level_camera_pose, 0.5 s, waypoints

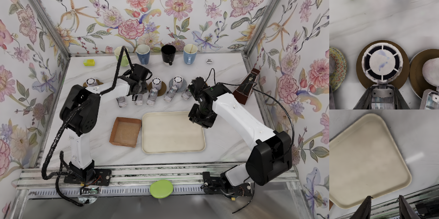R 150 741 361, -4 100 6, 88 6 -46, 39. L -143 817 610, -6 80 60, 99 -2 11, 28. Camera 878, 0 87 50, 100 0 0
R538685340496600506588506454039 L464704403494580560599498511028

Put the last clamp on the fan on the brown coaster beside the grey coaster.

R538685340496600506588506454040 L464705402495580559599499510000
